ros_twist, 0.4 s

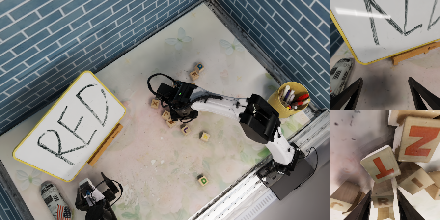R 384 -127 19, -3 -1 -100, -51 -86 2, 50. L 377 305 73, 90 -5 -44, -7 -100 -3, 94. Camera 201 97 1107, 22 -16 -96, -61 -79 -1

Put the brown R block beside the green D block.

right_twist: {linear: {x: 0.000, y: -0.001, z: -0.001}, angular: {x: 0.00, y: 0.00, z: 0.00}}
right_gripper: {position: 0.000}
left_twist: {linear: {x: 0.000, y: 0.000, z: 0.000}, angular: {x: 0.00, y: 0.00, z: 0.00}}
left_gripper: {position: 0.094}
